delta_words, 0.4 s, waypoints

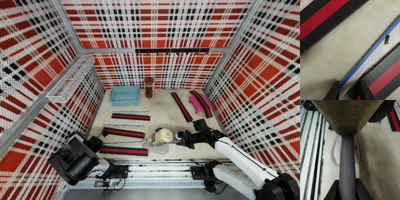R 185 686 203, -75 66 4, 5 0 100, 24. L -359 778 211, 28 92 26, 69 -1 -72, 30. Camera 798, 0 77 64, 100 0 0

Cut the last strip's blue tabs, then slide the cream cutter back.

R right 58 down 3 near 38 tipnear 9 ccw 3 tipleft 2 close 24 L right 8 up 37 away 1 cw 3 tipleft 1 open 1
